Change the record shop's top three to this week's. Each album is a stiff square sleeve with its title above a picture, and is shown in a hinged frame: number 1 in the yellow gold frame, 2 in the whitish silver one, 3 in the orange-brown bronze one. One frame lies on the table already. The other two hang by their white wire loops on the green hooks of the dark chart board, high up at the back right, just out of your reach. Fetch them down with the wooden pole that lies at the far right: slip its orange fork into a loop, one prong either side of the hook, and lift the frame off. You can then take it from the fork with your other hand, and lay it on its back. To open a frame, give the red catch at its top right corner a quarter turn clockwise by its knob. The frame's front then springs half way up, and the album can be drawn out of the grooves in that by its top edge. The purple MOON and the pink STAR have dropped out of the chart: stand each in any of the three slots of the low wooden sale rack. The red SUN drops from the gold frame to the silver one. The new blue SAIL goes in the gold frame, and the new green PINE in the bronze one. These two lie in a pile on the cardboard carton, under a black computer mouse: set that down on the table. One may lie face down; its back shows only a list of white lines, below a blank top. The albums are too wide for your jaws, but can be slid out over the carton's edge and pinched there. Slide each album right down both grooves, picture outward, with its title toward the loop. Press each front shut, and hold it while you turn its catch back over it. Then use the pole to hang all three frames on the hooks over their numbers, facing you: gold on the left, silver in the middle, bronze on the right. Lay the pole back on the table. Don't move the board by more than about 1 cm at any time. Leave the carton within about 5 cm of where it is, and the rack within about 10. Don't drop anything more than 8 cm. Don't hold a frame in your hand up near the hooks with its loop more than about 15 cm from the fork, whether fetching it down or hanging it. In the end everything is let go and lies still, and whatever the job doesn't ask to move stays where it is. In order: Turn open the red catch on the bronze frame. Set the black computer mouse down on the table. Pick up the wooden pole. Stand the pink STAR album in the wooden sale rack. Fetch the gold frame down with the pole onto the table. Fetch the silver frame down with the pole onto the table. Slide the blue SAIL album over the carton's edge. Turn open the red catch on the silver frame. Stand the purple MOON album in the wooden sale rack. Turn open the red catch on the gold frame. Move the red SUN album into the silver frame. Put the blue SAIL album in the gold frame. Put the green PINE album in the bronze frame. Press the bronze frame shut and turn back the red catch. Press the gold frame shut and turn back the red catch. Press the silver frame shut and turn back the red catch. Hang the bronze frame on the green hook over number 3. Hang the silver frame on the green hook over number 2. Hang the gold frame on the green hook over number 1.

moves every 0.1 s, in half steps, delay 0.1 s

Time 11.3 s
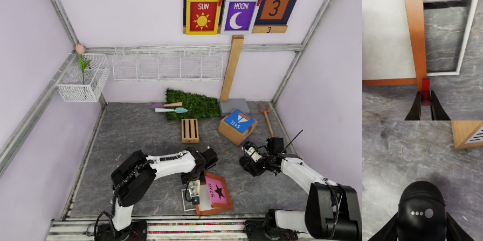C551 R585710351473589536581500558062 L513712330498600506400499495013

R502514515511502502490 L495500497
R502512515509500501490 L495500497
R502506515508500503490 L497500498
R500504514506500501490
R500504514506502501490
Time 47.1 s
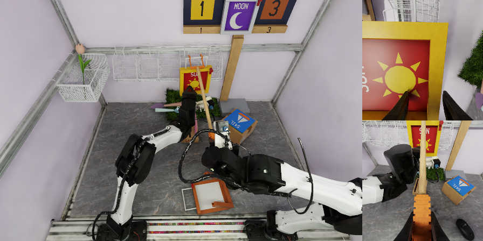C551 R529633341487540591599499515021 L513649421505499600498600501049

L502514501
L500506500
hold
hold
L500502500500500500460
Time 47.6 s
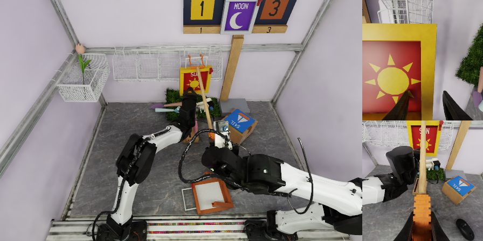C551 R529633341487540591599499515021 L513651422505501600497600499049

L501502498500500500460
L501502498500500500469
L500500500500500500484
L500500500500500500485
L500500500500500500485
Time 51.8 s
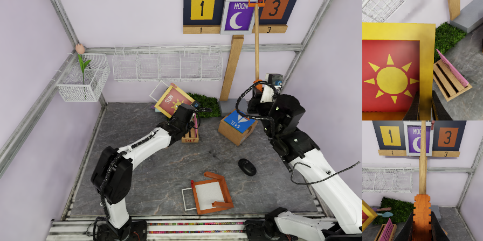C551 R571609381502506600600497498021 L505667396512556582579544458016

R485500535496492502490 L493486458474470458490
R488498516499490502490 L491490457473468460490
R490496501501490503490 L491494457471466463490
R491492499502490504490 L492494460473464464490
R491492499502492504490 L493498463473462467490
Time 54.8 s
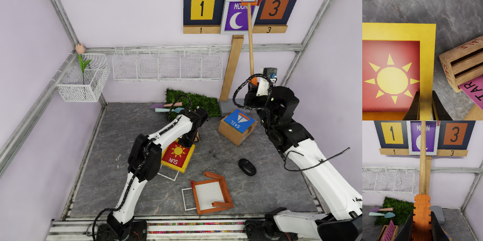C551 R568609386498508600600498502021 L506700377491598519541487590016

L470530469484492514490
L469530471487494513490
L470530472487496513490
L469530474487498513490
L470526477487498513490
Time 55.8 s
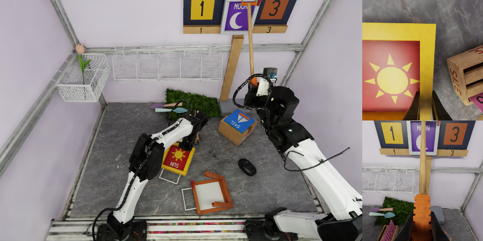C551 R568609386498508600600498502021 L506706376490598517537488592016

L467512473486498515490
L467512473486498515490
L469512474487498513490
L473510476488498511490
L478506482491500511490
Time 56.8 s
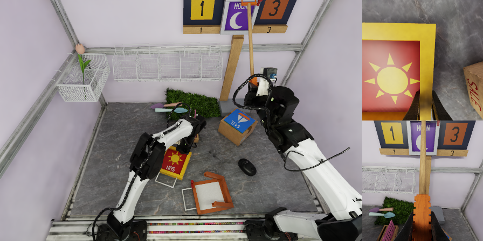C551 R568609386498508600600498502021 L502709372483598509536498593016

L505492508
L504494505
L502496504
hold
hold
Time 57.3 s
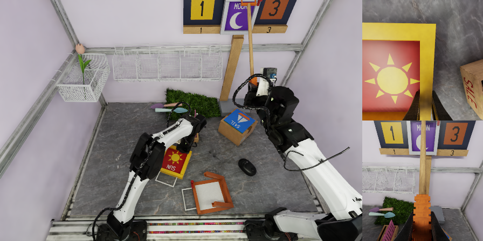C551 R568609386498508600600498502021 L502708373484598510536496593016

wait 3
R501506506 L498510499
R500510512498502499490 L496520500
R499514516497502498490 L494528501
R500516519 L492536502499500497490
R502508520496502500490 L495538504
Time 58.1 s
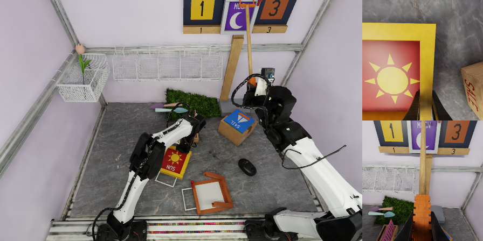C551 R568611388498509600600498502021 L501710373483598510536497593016

R503500521 L497538505499502494490
R502486523 L502526504499504494490
R501478522502502501490 L506520501499504494490
R500478523503502502490 L508516498
R500480523 L509516494
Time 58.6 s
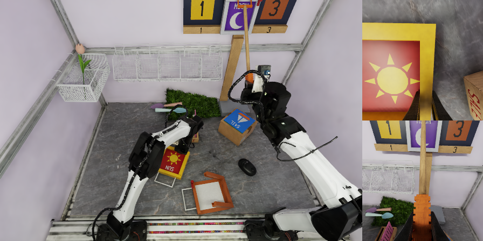C551 R567611393499511599600497501021 L500713374484598511535496594016

R501480524 L507516493
R501476524503502502490 L507516493
R501476522 L504514493
R499476521504502500490 L505510496
R500474512 L504506498
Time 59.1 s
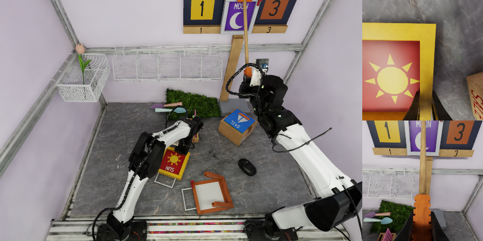C551 R566608399500509600600498500021 L500714374485598510536496593016

R502472504506502501490 L504506498
R503468495506500501490 L504506498
R503466492508500503490 L504506498
R503464492508500503490 L503504499
R501462491508500503490 L503504502
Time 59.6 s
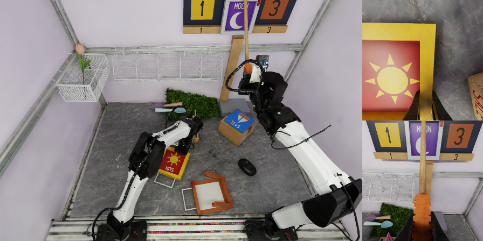C551 R566606400500507600600498500021 L500715373485598509536497593016

R502460489508500503490 L503504502
R502460489510500504490 L503504502
R503460492510500504490
R504456490511500505490
R504456490511500505490
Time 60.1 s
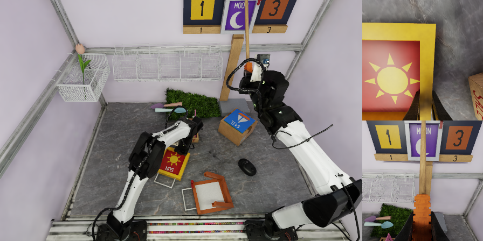C551 R566604399500507600600498500021 L500715373485598509537497593016

R504458490511500505490
R504460490511500505490
R504460490510500504490
R503464492510500504490
R501472494508500503490
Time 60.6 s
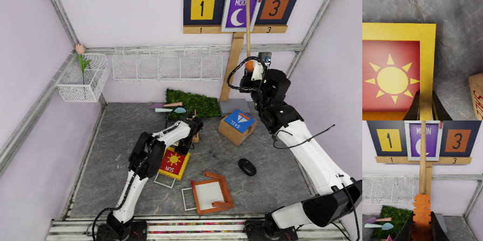C551 R566601399500505600600499500021 L500715373485598509537497593016

R500488496
R499494497
R499494497
R499492497
R499494497
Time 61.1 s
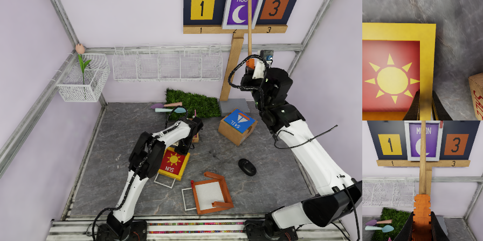C551 R566600399500503600600500500021 L500715373485598509537497593016

R499496497
hold
hold
hold
hold
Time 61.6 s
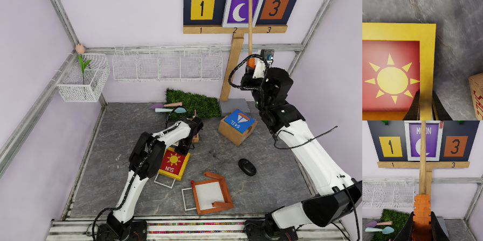C551 R566599399500502600600500500021 L500715373485598509537497593016

hold
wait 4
L501500498500500500535
L501498498500500500535
L498494499500500500526
L486494484494500506500
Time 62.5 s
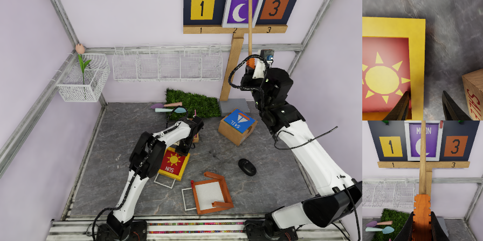C551 R566599398500502600600500500021 L502716376487598512536493593048

L490464482494502506500
L497434479494504506500
L495426481494504506500
L495410485500510504500
L489404484503518507500
L481406488506530506500
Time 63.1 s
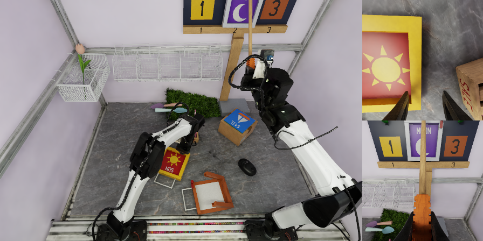C551 R566599398500502600600500500021 L503711375489599511537494593048

L480400497512540503500
L477398507520550503500
L474404512523554500500
L474414519527556502500
L474420526530558505500
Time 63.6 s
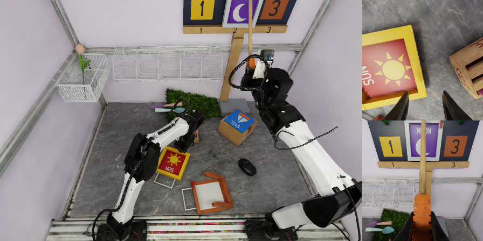C551 R566599398500502600600500500021 L503704374492599515555492583048

L474420534532556506500
L474418534535556508500
R502496489502498501490 L475414536537556509500
R503490480 L478414536539556510500
R503486464 L479412538539554513500
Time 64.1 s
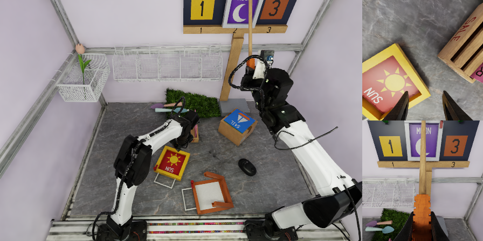C551 R566599398500502600600500500021 L501700377500596527580484557048

R502484454506496501490 L479412538541554514500
R501496442502496501490 L480412537543552515500
R501508437500496500490 L480412537542552516500
R491518435497496501490 L481410538543550517500
R484532431496496500490 L482408541545548518500
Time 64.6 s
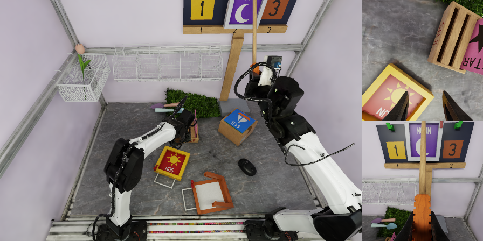C551 R567597387497499600600501503021 L500695381506591540595482526048

R473542434491496499490 L481410538545544518500
R468550438489498498490 L482408536545542518500
R474544455488500497490 L484412533542532516500
R473550460486504496490 L485412531540530515500
R470556458483504497490 L485412531541530518500
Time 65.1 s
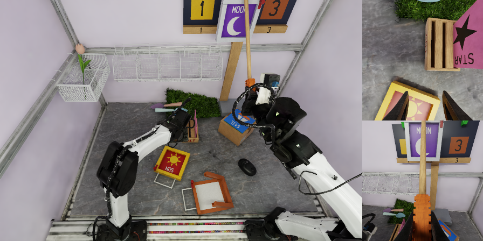C551 R560602372491501600600502509021 L499691384511585551599488498048

R469558459483504497490 L485414528539526517500
R467562458484504495490 L484412530541526518500
R467562458483506494490 L484408530542526519500
R471558463484508495490 L482410529541524518500
R468560464483506494490 L484408530542524519500
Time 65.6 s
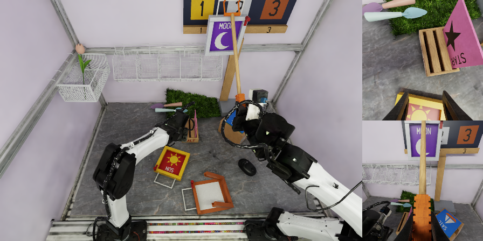C551 R550610361488507599599502512021 L499689387513580559598499479048

R468566464483508494490 L485406531544524520500
R472560469484508492490 L486408527542522516500
R468566468484508492490 L487404529542522519500
R464570471483508489490 L487400529544522520500
R466568479484508488490 L488404528543518517500
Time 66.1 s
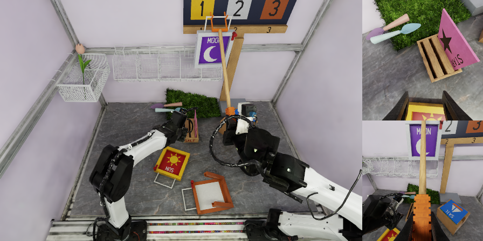C551 R542616352485513598599504514021 L499686389516573566592513463048

R458578481482506484490 L486404527544518520500
R454584479480506483490 L487400529546520524500
R463574484483508485490 L488402528542516519500
R460574485483506485490 L488398528546516521500
R459570486485508486490 L488394528547516522500
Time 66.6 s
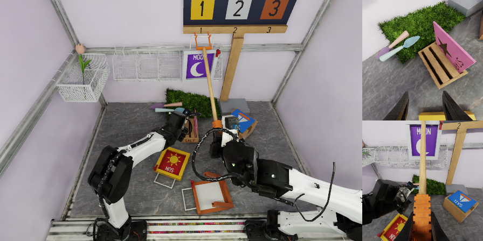C551 R531627346483521596599504517021 L500683392518565574583530453048

R470554491487508487490 L485400524542512519500
R464556494487508487490 L487396525546514521500
R461554495487508487490 L489392526548514525500
R470542495490508489490 L486398522542510519500
R487532499494508487490 L490394524546510521500
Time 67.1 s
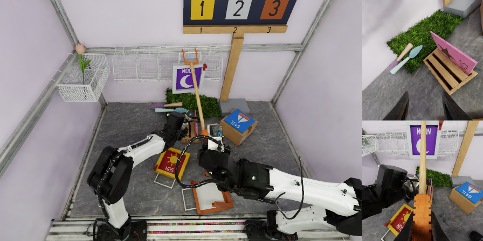C551 R521636343482530594598504518021 L500680395519557580571549449049

R508520503498508487490 L490392524550510526500
R513508506500508488490 L490392527553512533500
R513508506500508488490 L492390528553512535500
R513508506500508488490 L495388527555510536500
R513508506500508488490 L498394527554508538500
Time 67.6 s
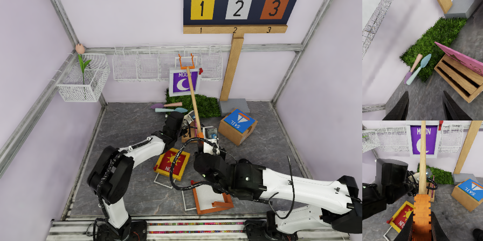C551 R520639342482532593598504518021 L501674399519544588554570453049

R513506506500508488490 L499402525552506542500
R510506506502508489490 L499410525551504543500
R507506504501506491490 L500412523551502543500
R505504503501504494490 L503410521549500542500
L505410519547498541500
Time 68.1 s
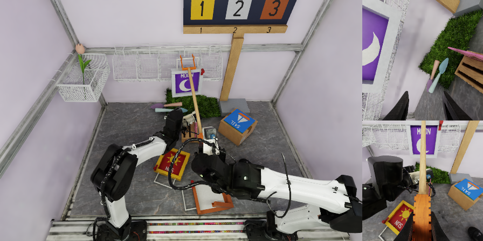C551 R521640343486533593599499516021 L502668404517528594530590468049

L505410515544496535500
L502408513541496528500
L497410508534496517500
L497408508534494514500
L499408509534494514500
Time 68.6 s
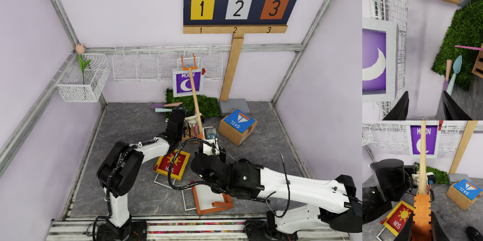C551 R521640343487532594599498515021 L503666407515517597508598481049

L501412510533492516500
L504410509533492516500
L501408506530494509500
L496410502525494501500
L493416500521494497500
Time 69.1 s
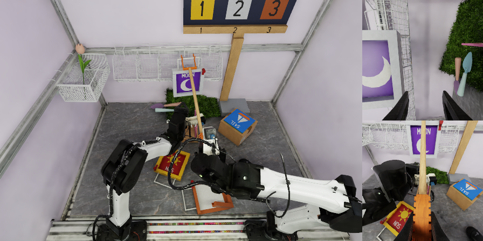C551 R521640343487532594599498515021 L505664409514511598496599490049

L494420499519494495500
L494422499519494493500
L494422499519494493500
L494430499516496493500
L495444497511496493500
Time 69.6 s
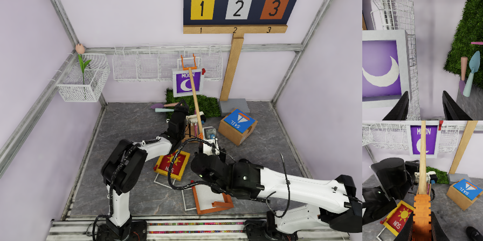C551 R521640343487532594599498515021 L505660410512506599495600494049

L494460494508498495500
L497470493505500496500
L498484496
hold
L502506501
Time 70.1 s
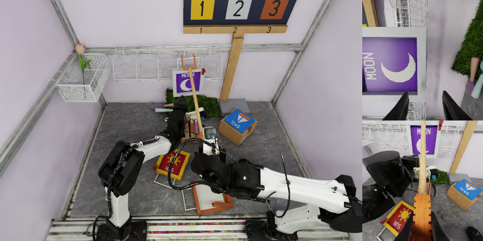C551 R521640343487532594599499515021 L504653409511501599498600499049

L502508501
L502508501
L502508501
L500508500
L500508500
L500506500
L500506500
L500506500
L500500514
L499492528499498502500
L502488539
L501500543
L500526535494500506500
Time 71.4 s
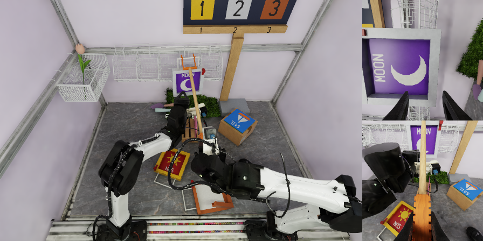C551 R521640343487532594599499515021 L505647411511498599500600502049

L501540533491500506500
L504536531491502506500
L504528531495502504500
L503526530
L501528529495500504500
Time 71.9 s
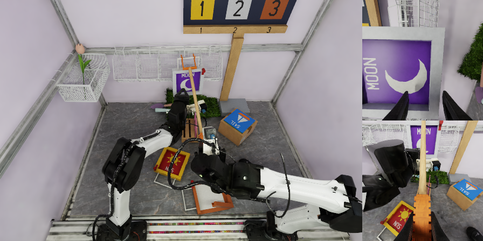C551 R521640343487532594599499515021 L505648416511499599499600501049

L503528530495500504500
L503528525495500504500
L502528520495500504500
L499530516495500504500
L499528513495500504500
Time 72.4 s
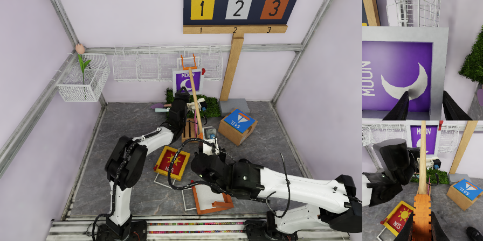C551 R521640343487532594599499515021 L505648419510499599499600501049

L499528513495500504500
L499528513495500504500
L500526512495500504500
L500516507
hold
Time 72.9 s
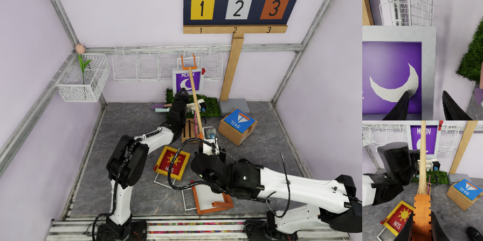C551 R521640343487532594599499515021 L505651420510501599498600499049

L501494498
L501494498
hold
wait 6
L498498499501500498460
L500496500501500498460
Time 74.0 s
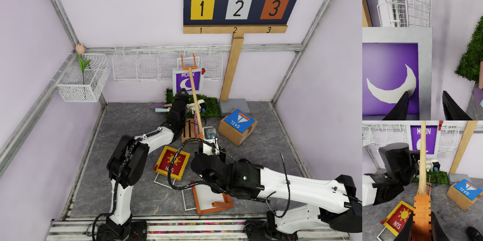C551 R521640343487532594599499515021 L505652421511502599497600499039

L500498500501500498470
L500498500500500500484
L500498500500500500485
L500498500500500500485
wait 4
R501510503499500497490
R501520506499502494490
R510528495497498493490
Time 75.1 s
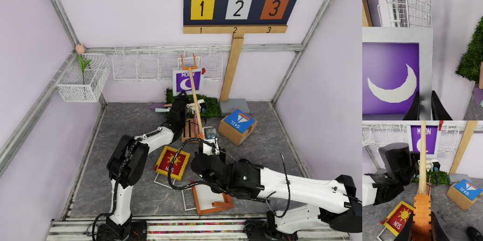C551 R521640343487532594599499515021 L505652421511502599497600499016

R522538483496496491490
R542548463496490491490
R556548448498486492490 L498494499
R543536454497488493490 L498492499
R541528453499492494490 L498492499
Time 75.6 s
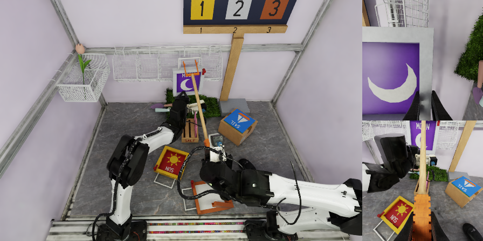C551 R527644338483532593598498519021 L505653421511503599496600497016

R544532447497496493490 L498492499
R556532440495506490490 L488502485495500485490
R567518445495520490490 L476510471486498473490
R576504476495532490490 L463518458478496463490
R584496501497536489490 L455518451474494455490
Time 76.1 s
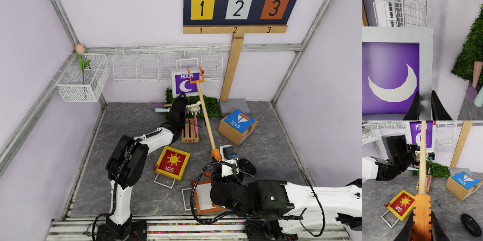C551 R532643327480533592598504520021 L504655419511506599501600493016

R597504534500534486490 L451514453473490453490
R598508554501530484490 L452520456471488452490
R578510546501520484490 L463524468475490464490
R566520541502510482490 L466534467474490465490
R556532542500504481490 L463538465473488464490
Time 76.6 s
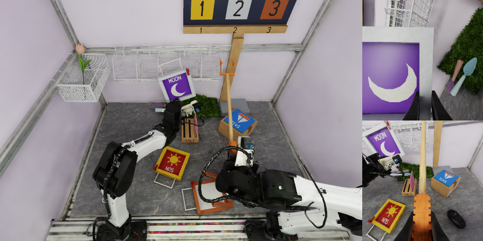C551 R547640334498533594600507500021 L498655412509517598527594481016

R543538536497502482490 L467534470476488471490
R539536536498496485490 L467526470477486469490
R535542538498492487490 L467524470478486467490
R536550537497490486490 L467526470478486470490
R536548537497488489490 L463528468478484470490
